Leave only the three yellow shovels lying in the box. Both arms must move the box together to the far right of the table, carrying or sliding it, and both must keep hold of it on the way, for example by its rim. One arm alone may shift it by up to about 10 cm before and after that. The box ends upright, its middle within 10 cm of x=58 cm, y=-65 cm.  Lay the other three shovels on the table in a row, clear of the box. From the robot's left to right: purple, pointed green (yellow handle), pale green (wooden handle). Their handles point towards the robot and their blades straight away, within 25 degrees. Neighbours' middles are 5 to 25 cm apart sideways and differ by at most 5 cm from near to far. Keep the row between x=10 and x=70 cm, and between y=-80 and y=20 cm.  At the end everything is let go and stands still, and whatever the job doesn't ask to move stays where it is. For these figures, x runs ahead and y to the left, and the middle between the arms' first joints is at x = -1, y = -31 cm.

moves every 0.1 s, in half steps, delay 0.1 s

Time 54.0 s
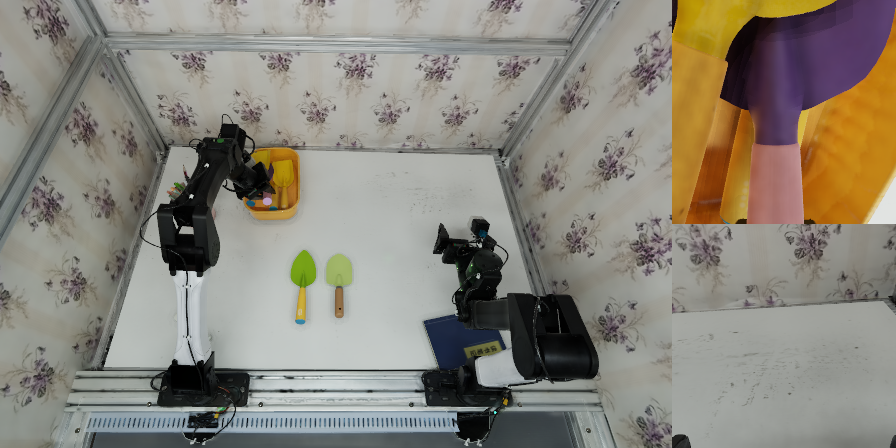C560 R578703364504519598600504495089 L452717396549586515578449536021

L532432469496498472490
L529428465503502492490
L521438467509504507490
L517454475513504516490
L514488484508504513490
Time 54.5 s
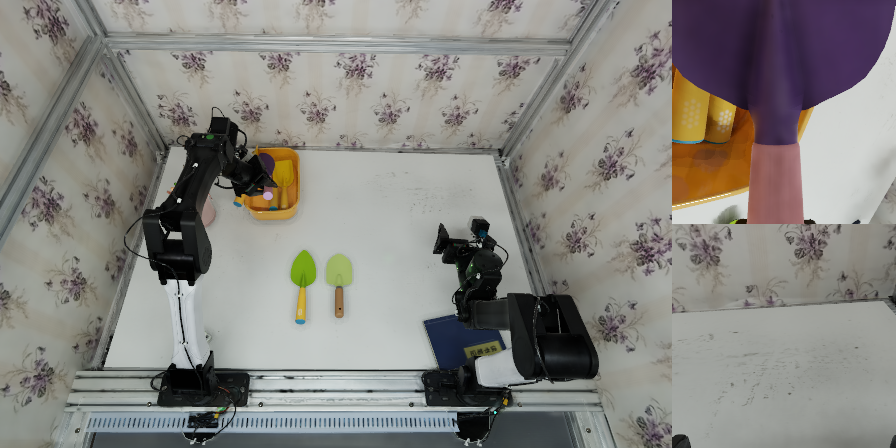C560 R578703364504519598600504495089 L456702391557580519572440535021

L505516493499502508490
L498534500494500503490
L496536503492500501490
L496536503492500501490
L498536502494500501490
